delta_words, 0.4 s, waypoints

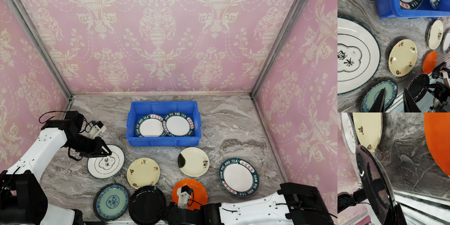R -28 822 171, -65 69 30, 63 72 -30, 5. L -263 737 380, 58 81 7, 82 -57 -11, 27. Camera 887, 0 78 63, 100 1 0

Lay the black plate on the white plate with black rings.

R left 37 up 44 away 41 tipaway 1 cw 1 close 5 L left 43 down 33 near 86 tipnear 7 cw 2 tipright 1 open 1
